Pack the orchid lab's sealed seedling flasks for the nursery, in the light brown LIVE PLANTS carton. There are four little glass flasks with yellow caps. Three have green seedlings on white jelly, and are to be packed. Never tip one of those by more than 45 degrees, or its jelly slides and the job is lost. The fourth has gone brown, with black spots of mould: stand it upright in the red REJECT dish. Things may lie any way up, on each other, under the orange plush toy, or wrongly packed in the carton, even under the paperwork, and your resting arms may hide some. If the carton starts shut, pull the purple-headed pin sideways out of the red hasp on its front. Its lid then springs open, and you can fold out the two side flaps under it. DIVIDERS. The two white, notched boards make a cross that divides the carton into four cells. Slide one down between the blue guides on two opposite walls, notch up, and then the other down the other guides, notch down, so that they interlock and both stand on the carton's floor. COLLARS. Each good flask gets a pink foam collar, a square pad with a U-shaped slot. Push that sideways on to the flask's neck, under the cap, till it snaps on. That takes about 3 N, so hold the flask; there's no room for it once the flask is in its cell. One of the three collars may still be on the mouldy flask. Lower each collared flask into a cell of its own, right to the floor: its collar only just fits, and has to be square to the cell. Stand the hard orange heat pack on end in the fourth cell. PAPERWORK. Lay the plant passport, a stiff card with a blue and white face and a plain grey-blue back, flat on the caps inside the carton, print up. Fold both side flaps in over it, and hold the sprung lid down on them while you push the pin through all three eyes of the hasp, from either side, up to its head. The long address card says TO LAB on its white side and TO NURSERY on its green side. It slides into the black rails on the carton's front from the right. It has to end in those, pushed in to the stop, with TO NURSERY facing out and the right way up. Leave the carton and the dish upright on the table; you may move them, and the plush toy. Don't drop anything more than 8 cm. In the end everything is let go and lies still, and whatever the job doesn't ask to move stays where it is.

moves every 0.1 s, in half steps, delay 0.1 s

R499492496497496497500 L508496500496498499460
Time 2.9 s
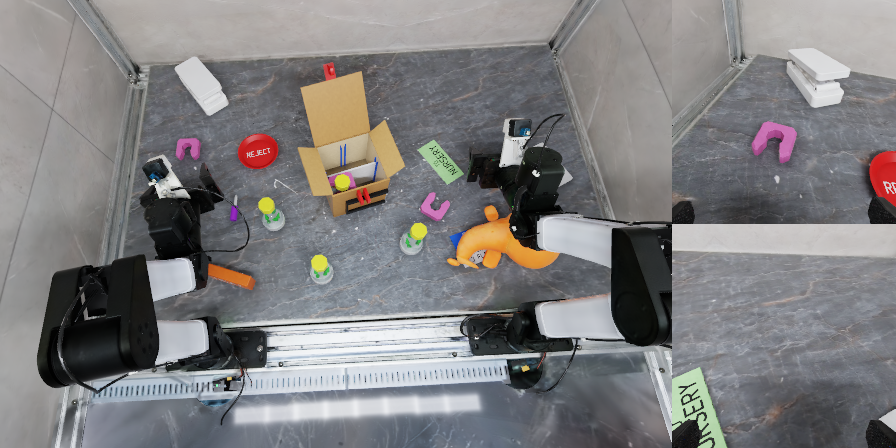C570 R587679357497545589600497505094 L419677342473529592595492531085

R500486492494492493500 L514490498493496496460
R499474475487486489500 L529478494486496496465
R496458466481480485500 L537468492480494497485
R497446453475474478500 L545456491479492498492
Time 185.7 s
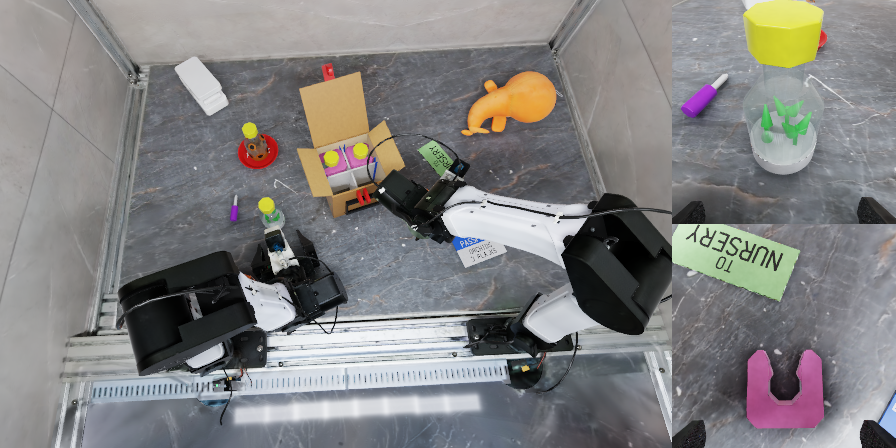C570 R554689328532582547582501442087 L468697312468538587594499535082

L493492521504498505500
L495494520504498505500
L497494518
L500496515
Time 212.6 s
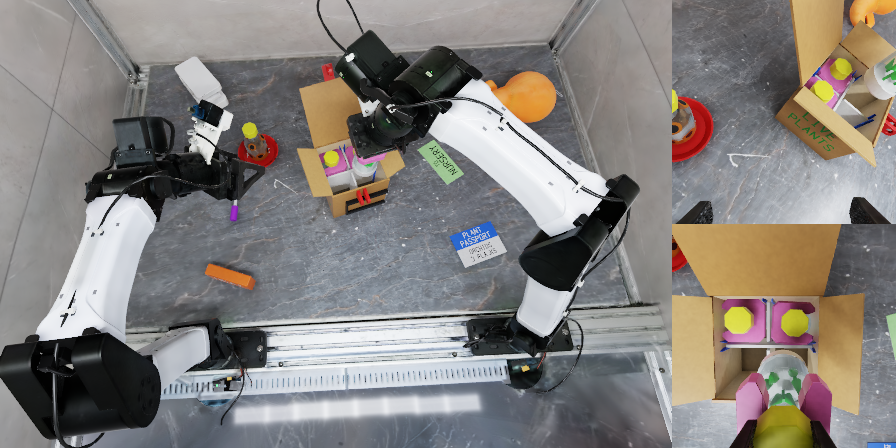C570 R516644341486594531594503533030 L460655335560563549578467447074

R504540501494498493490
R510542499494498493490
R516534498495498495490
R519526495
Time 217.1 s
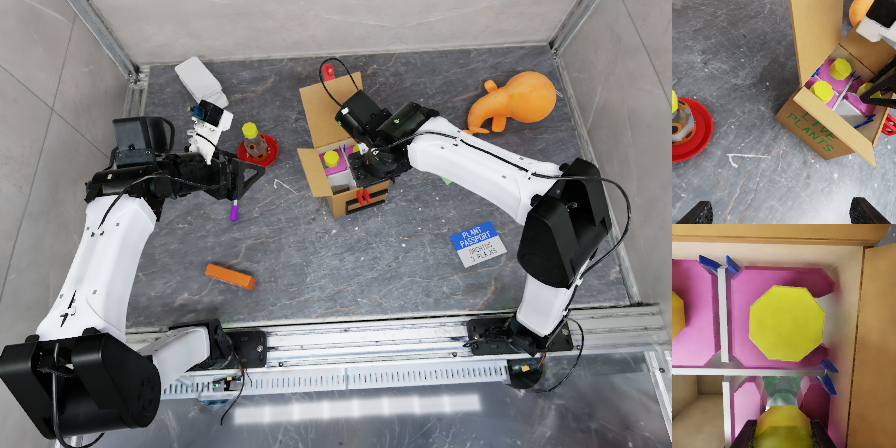C570 R518675341492596525594499534030 L460655335561563549578467446074

R498496501
R498496499
R499496498
R499496498
R499496498
R499496498
R502496499
R502496499499502498514 L496516485487486499484
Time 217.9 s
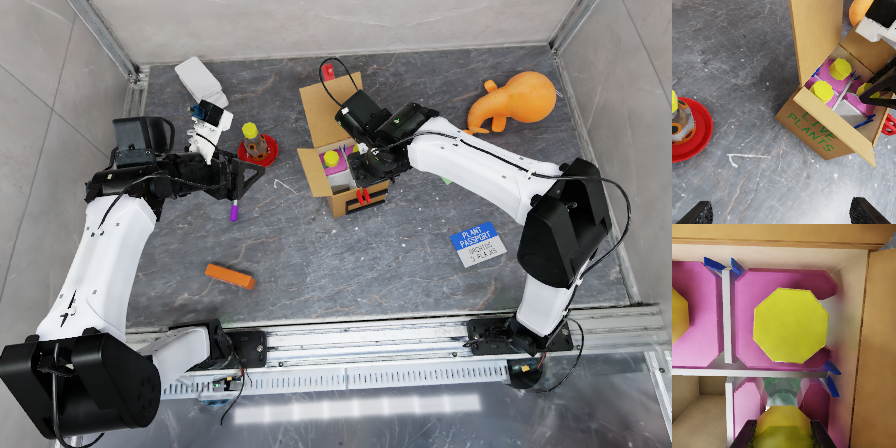C570 R518675341491596525594500535031 L460655335561563549578467446074

R502496499499502498507 L489532470475474499484
R507472494497502497506 L473552441454444501492
R516450491496502493500 L456576419437420504500
R509432495498502494500 L445586403426404504500
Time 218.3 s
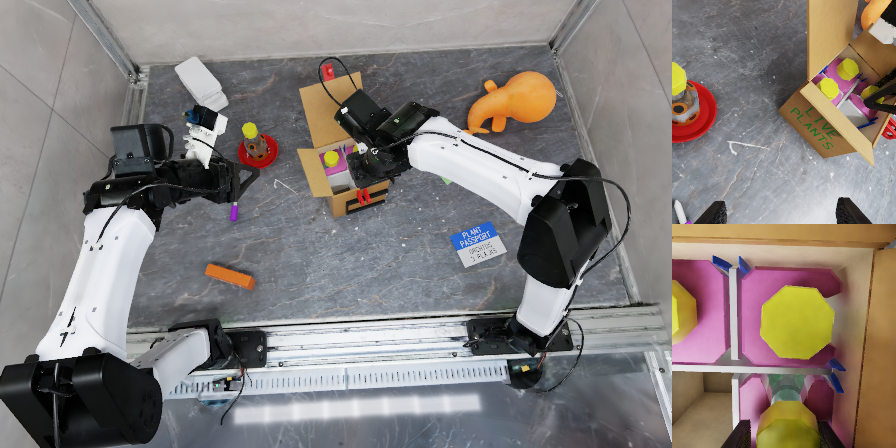C570 R517671341490596525594501535038 L457657327549570552587460472058

R504430501501502498500 L439588401423396505500
R508456498 L434590398423392505500
R513484494496502495500 L433590394421390506500
R514502492495502491500 L431590391421390508500
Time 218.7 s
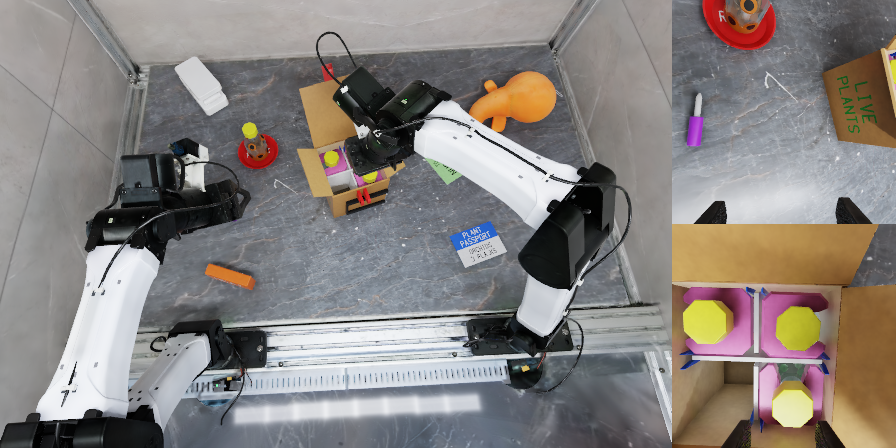C570 R516663342488596526594502535038 L452664316529584546588458521058

R511506495496502493500 L433588388420390510500
R508504498498502494500 L430586387420390512500
R506504500 L428584385420390512500
R504504501 L433580388425398513500
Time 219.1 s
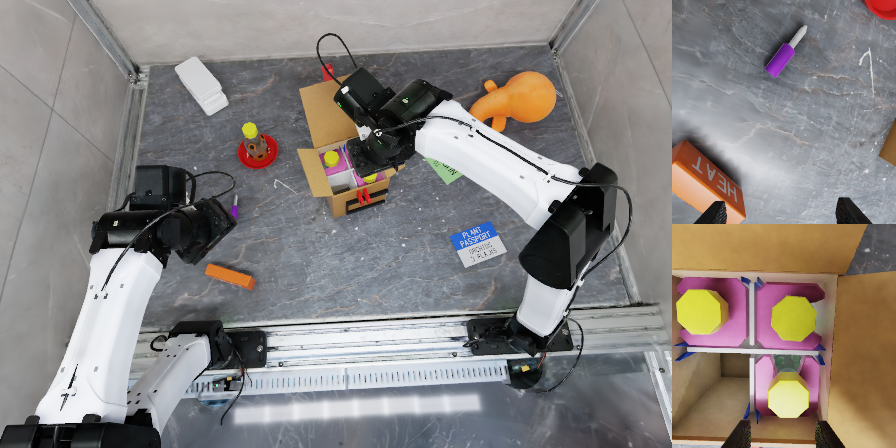C570 R517663341490596525594501535038 L444674303510597521561477576058

R504504501 L438574391431408513500
R503504503 L454566418451432512500
R502506501 L465560443468452511500
R501506502 L477546463480472510500
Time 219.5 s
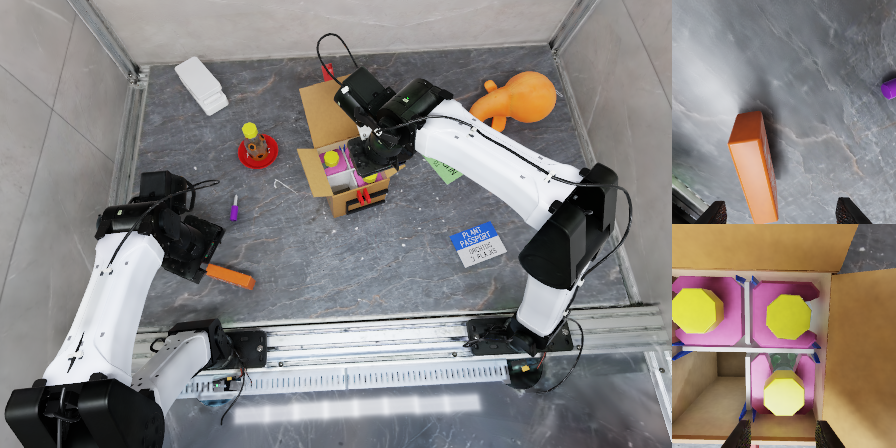C570 R518663341491596525594500534038 L439681296505600505535494594058

R500506500 L481532476488484510500
R498506501 L484522480490490509500
R498506501 L485520477488492510500
R500506500 L486520473486494510500
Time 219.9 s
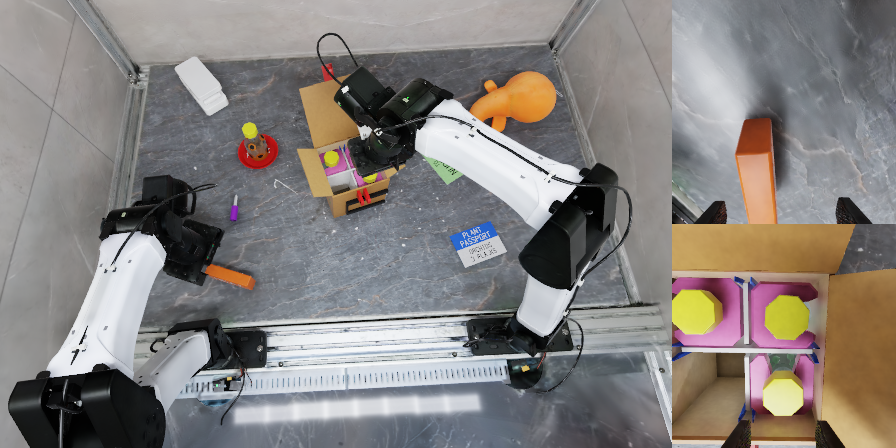C570 R518663341491596526594500534038 L438683296505600506530493595058

R500506500 L485520471486494508500
R500506500 L485520471484496509500
R500506500 L488516474488496508500
R498506501 L493510481491498505500
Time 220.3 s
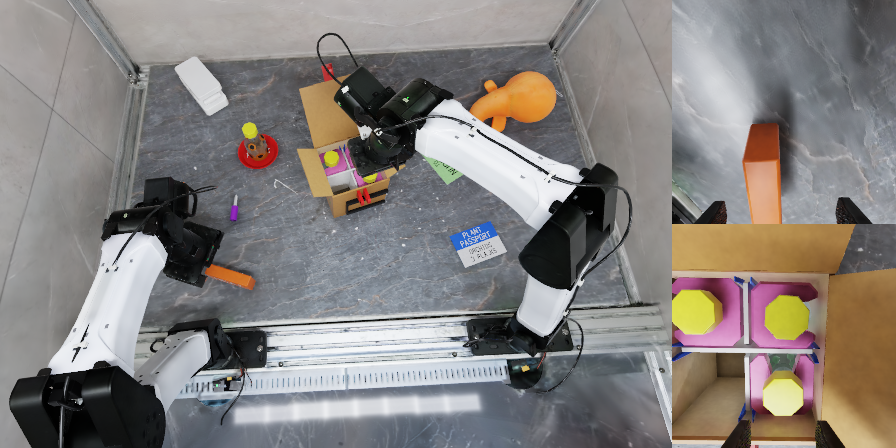C570 R518663341491596526594500534038 L437685295502600502529497596058

R500506500 L496504485495498504500
R500506500 L498500492
L501498496
L501498498
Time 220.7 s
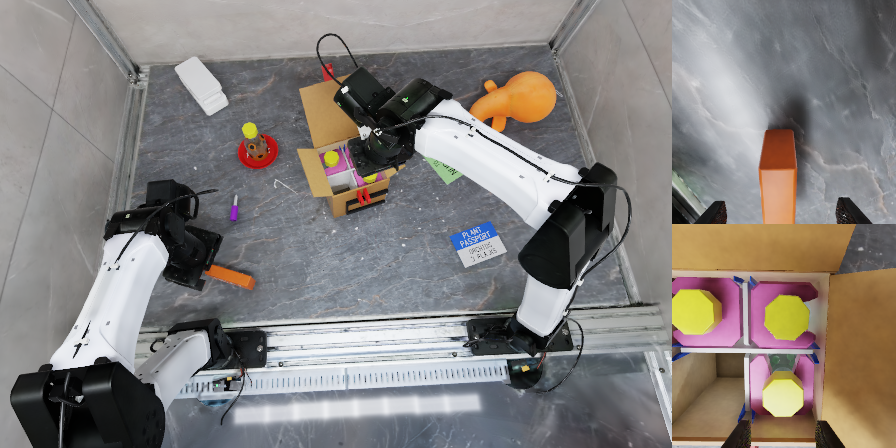C570 R518663341491596525594499534038 L436686293500600500528500596058

hold
hold
hold
hold
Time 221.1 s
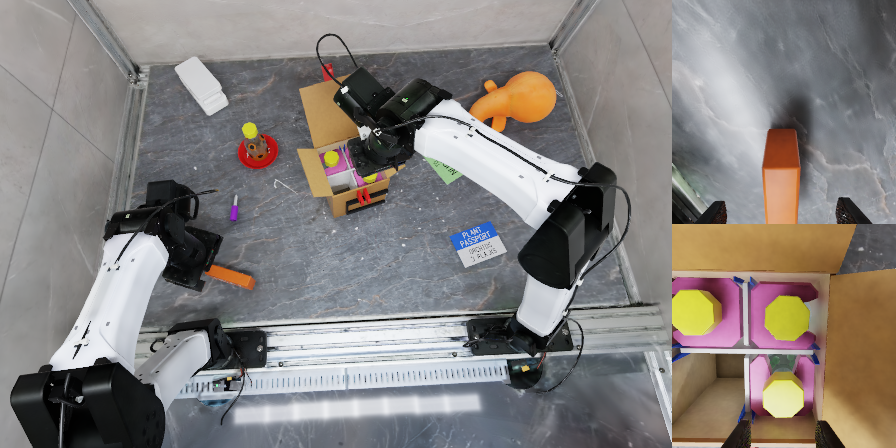C570 R518663341491596525594499534038 L436686293500600500528500596058

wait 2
L503516503
L504532507502504499500
L504550505
L504558507502502499500
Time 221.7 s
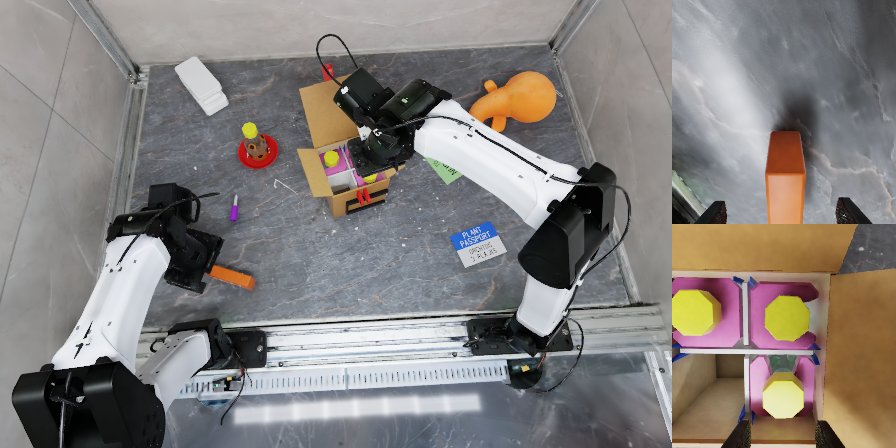C570 R518663341491596525594499534038 L436689291501600498528501596058

L501546510
L500530515504502499500
L501514518506502500500
L501506516
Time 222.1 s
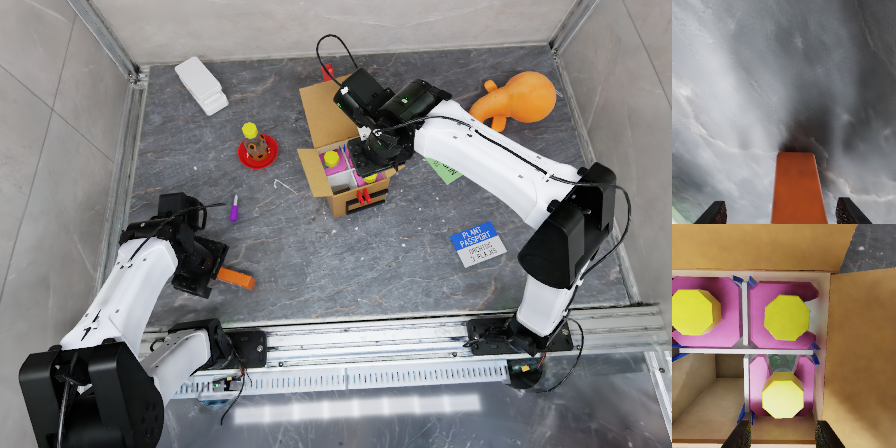C570 R518664341492596525594499534038 L437695291501600498528502596058

L501506512
L502504508
L502504506
L501504504
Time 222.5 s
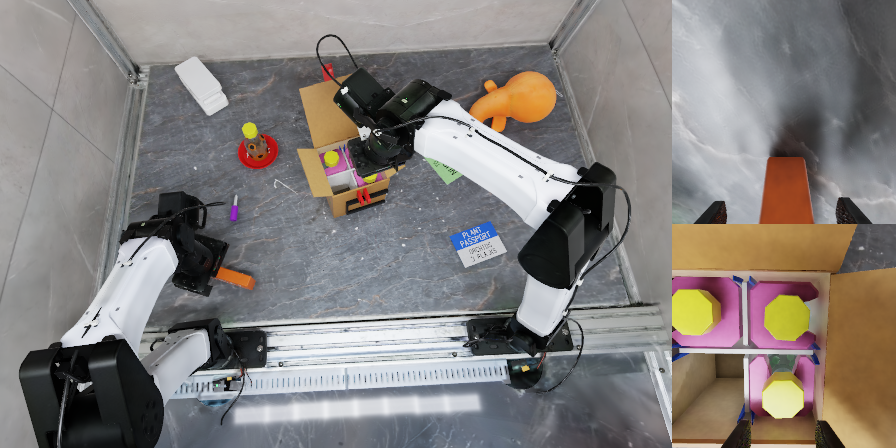C570 R518664341492596525594499534038 L436695292501600499528501596058

L503504503
L502502501
hold
hold
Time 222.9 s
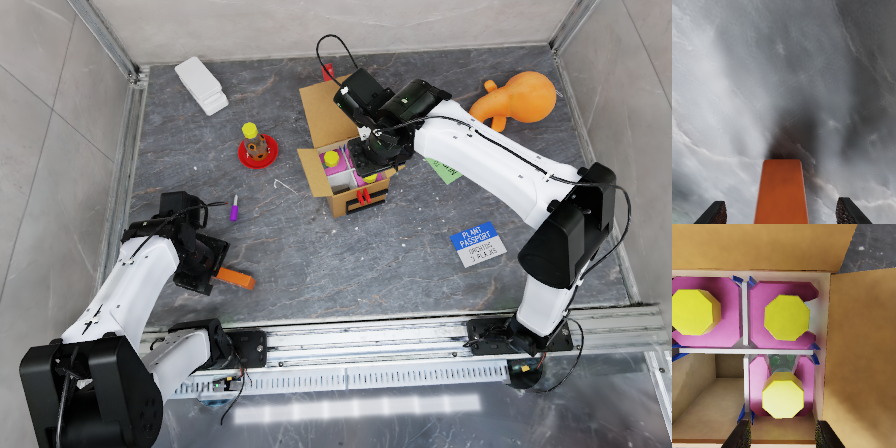C570 R518664341492596525594499534038 L437696292501600499528500596058

hold
L500500500499500498460
L500500500499500498460
L500500500499500498461
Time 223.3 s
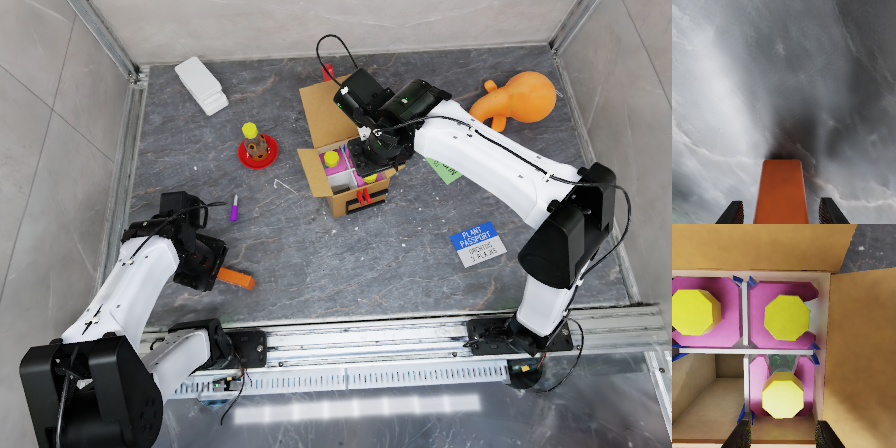C570 R518664341492596525594499534038 L437696292501600499528500596024

L502500499499502498477
L502500499499502498477
L502500499500500500477
hold
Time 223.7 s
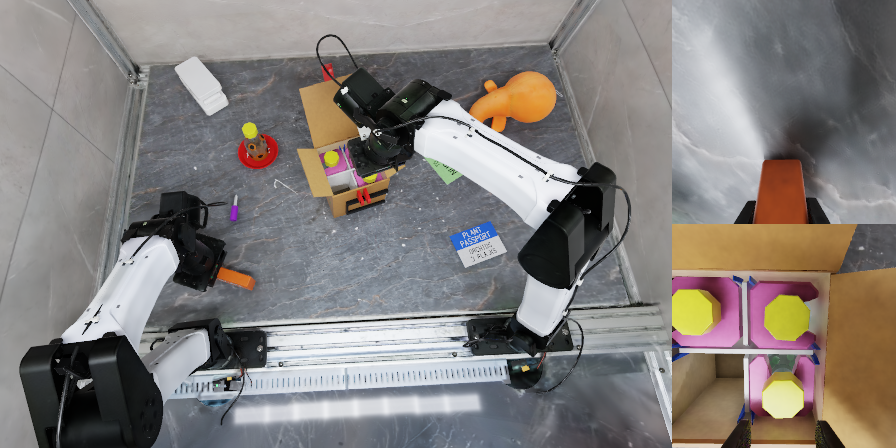C570 R518664341492596525594499534038 L437696292501600499529500596024

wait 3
R481490493502488506509 L499480498
R465478487503478512509 L500460494
R440452473507454523506 L514438498494492485490
R419424457509434533500 L527420509490486472490
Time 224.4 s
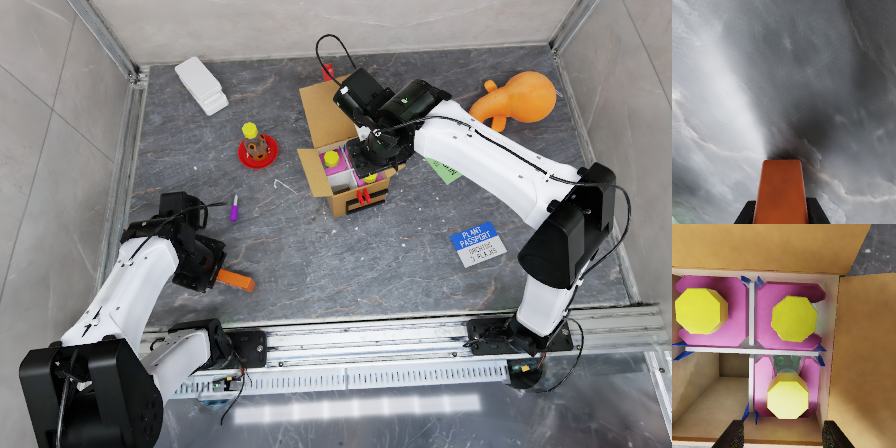C570 R514663339485596523590503544046 L437691292503600498528501596024

R402392441513416544500 L558418529484476444490
R395364430517406553500 L583426537476470422490
R392358427516404556500 L602430546470464402490
R389364425514402556500 L614424557470460394490
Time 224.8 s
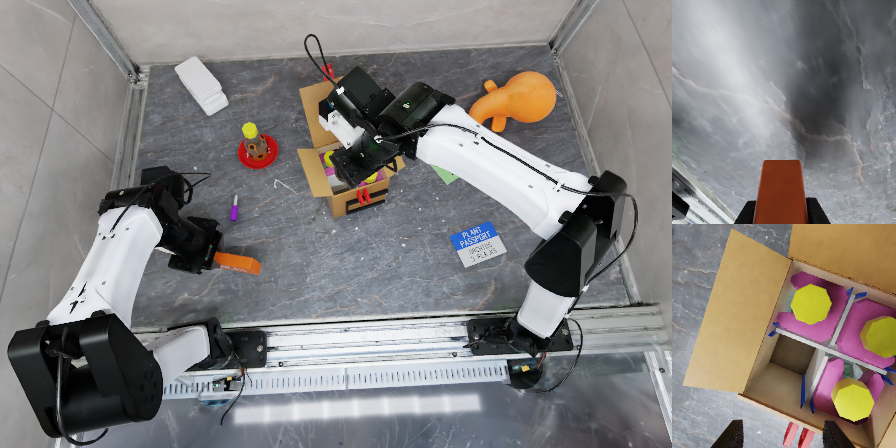C570 R503654332463592515568515572046 L445683299532594490518504598024

R387390430516404558500 L614418563471458392490
R389420432518406557500 L610414566471458392490
R407480437514416548500 L601424556472464402490
R417520442510426541500 L595432548475470412490
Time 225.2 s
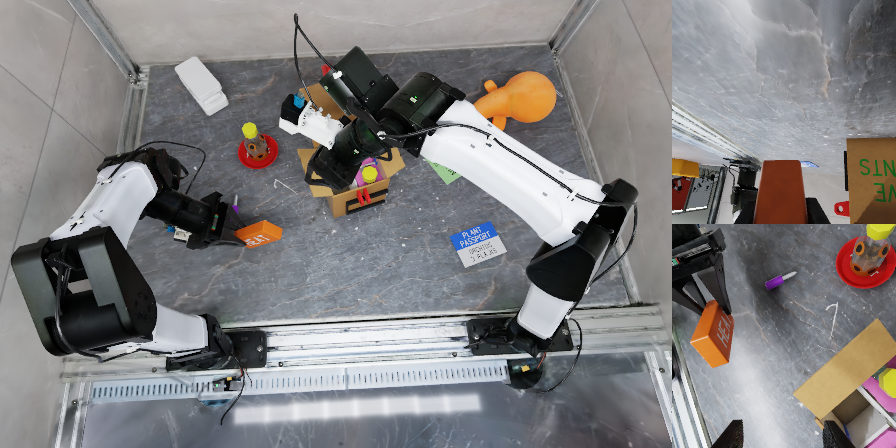C570 R489642323438578499527522594046 L459676309573567487505514599024

R444526456506446529500 L570444534481476435490
R460512470505462524500 L549452526489482453490
R472484481506476521500 L530458518494488471490
R478472488507484519500 L520464511496492480490
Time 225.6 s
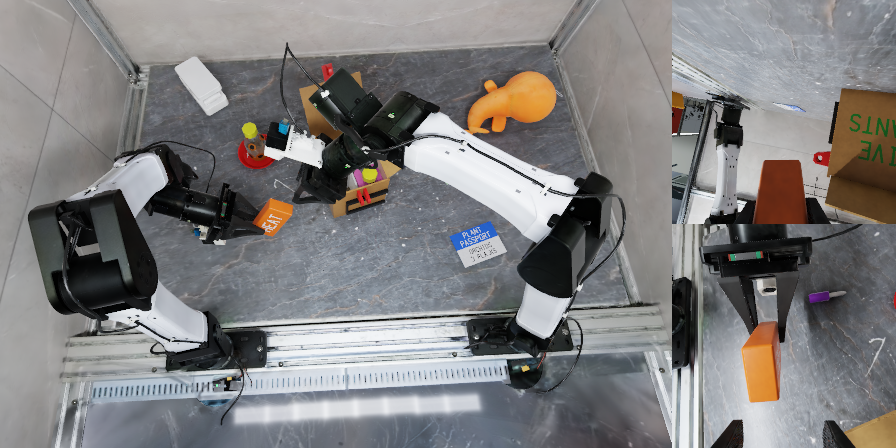C570 R484649319433573487507523597046 L466673312588547490500520598024

R484476488504488513500 L514470506496494485490
R488480489503492510500 L512472505494494487490
R490482488501492510500 L509474504495496489490
R491482490500494508500 L509474504495496489490
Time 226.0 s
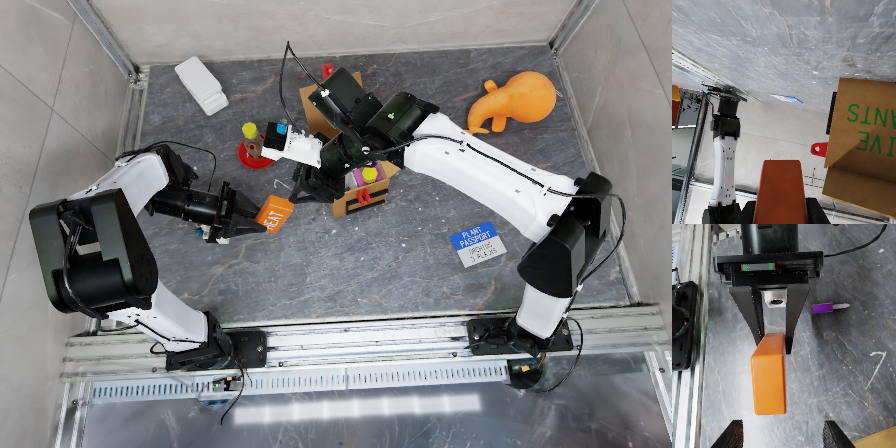C570 R483647319431571486502522598046 L467671313589544491499520598024

R493486491502496506500 L507480504495496491490
R496488495 L507486502496498493490
R499490496 L504494499
R502492499
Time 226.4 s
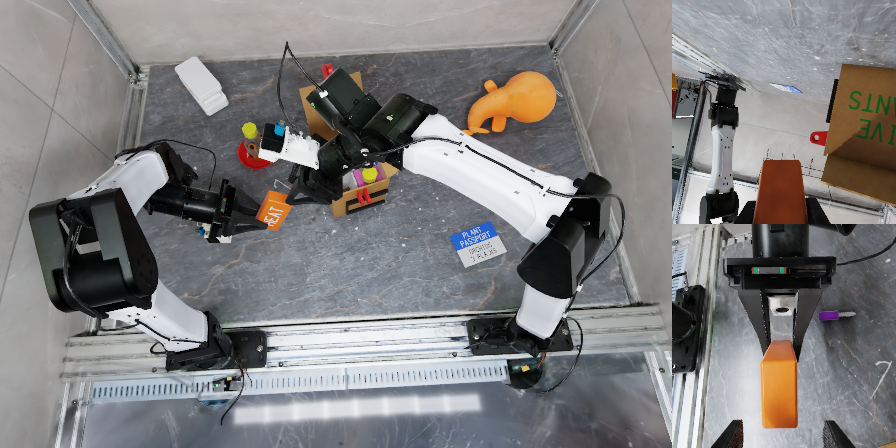C570 R482647318430570485500522598046 L468669313591541492499522597024

R502492501
R502492501
R502492501
R502494499
R502494501
R502494501
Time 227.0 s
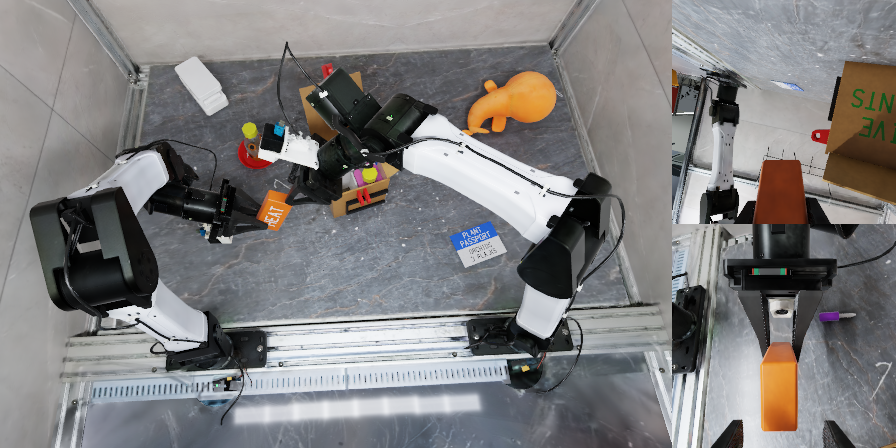C570 R482646318430569485500521598046 L468669313591540492499523597024

R502496501
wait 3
R490512503499504496500
R478520504500508494500
R466528499500504494500
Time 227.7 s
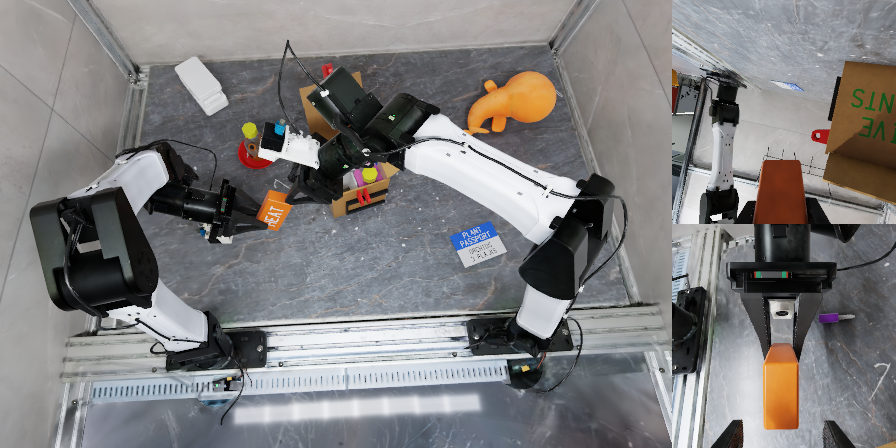C570 R481646317430570486501521598046 L468669313591540492499523597024

R455534494501500496500
R458536499
R468542505
R480538510
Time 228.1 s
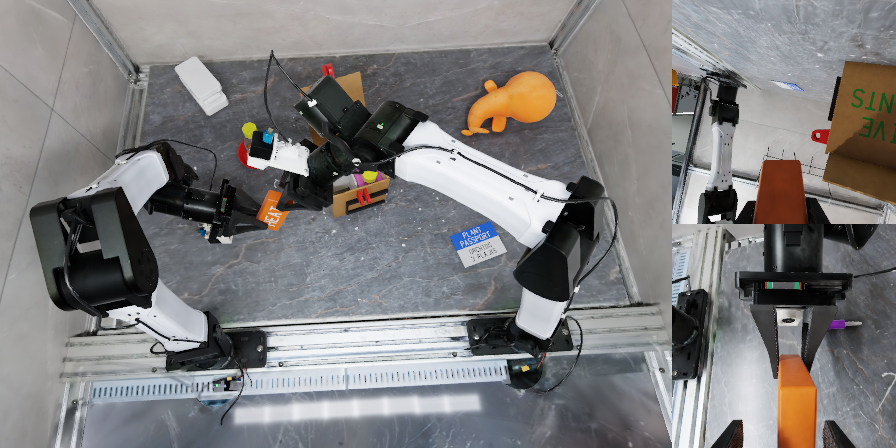C570 R477647315430570485499520598046 L468669313591540492499523597024

R485532513
R486532510
R488534510496502495500
R488534510496502495500
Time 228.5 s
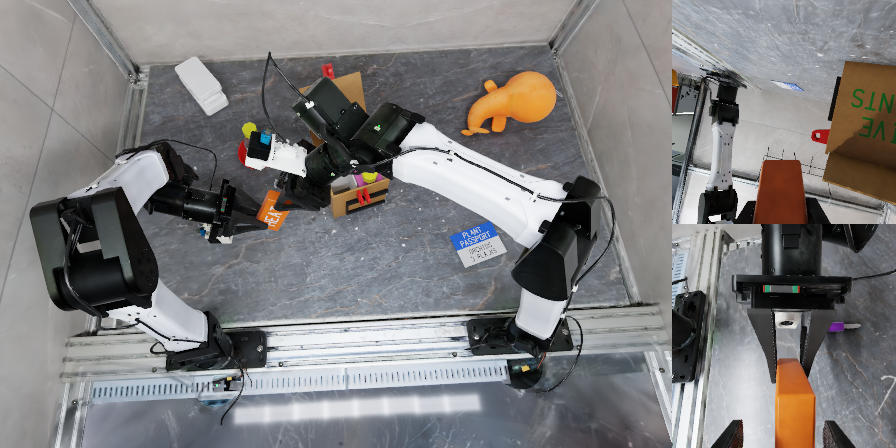C570 R477647315430570486500519598046 L468669313591540492499523597024

R488534510496502495500
R490530507
R493516504
R497500503
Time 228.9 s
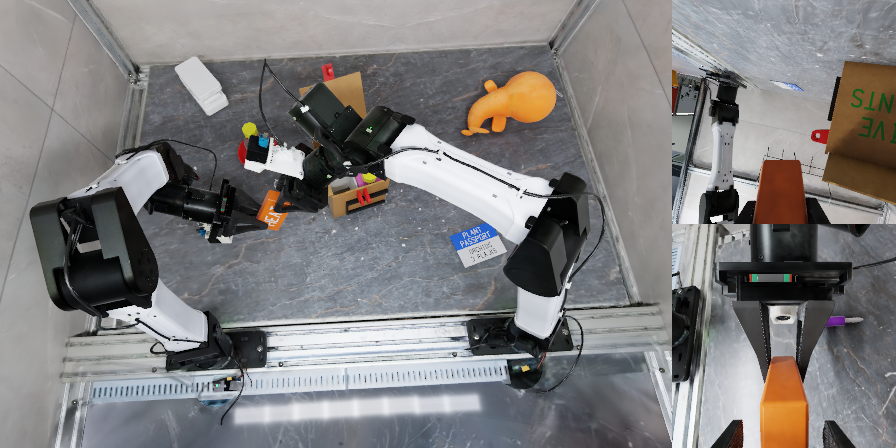C570 R476652316432572485501521598046 L468669313591541492499522597024

R496492501
R498492501
R498494501
hold
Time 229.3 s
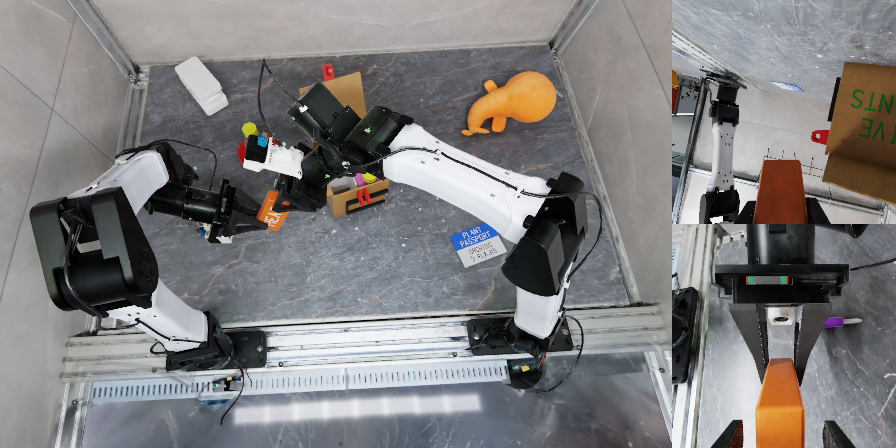C570 R475651316431571486501521598046 L468669313591541491499522597024

hold
hold
R501500498500500500460
R501500498500500500460
R501500498500500500474
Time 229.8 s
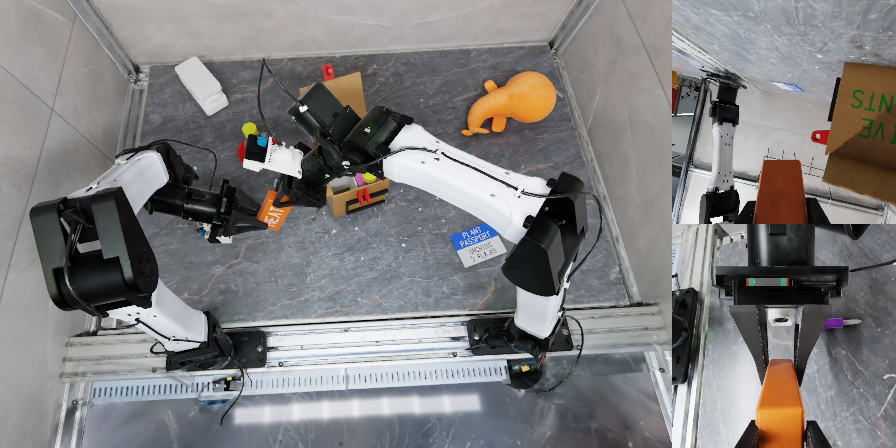C570 R475651316431571485501521598023 L468669313591541492499522597024

R502500499500500500478
R502500499500500500478
R502500499500500500478
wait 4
L500498500500500500535
L500498500500500500535
L500498500500500500528
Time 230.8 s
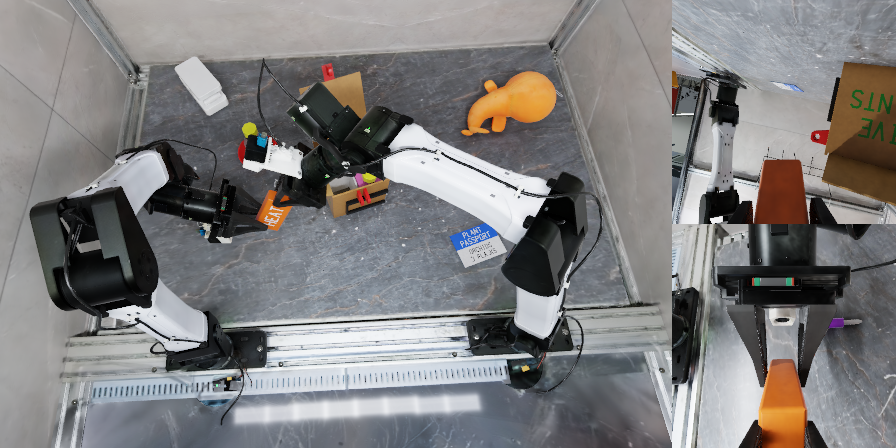C570 R476652316431571486501521598023 L468669313591541492499522598057

hold
R499496498
R500496500
R499496498
R499496498 L478492496497502503500
R499496498 L454484492
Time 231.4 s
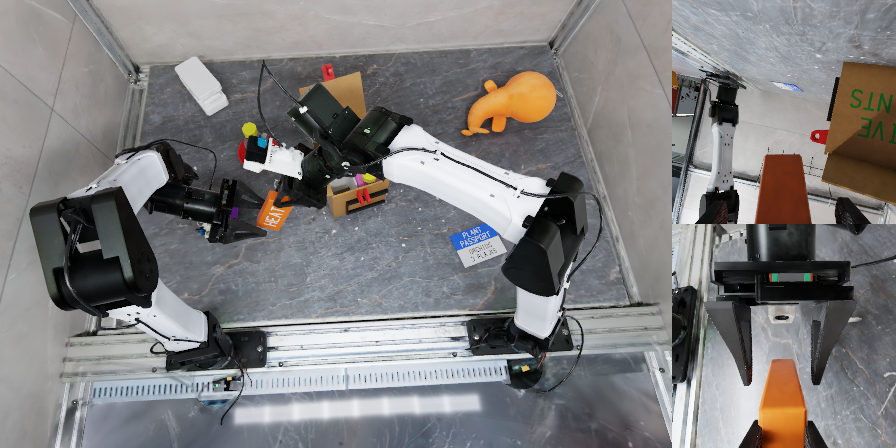C570 R476652316432572486501521598023 L467668314591541492499521598057

R514476504499510496490 L443478497
R529456508495520491490 L444478499496500499500
R556426521494542479490 L469486494
R574392535494558473490 L488494487493504498500
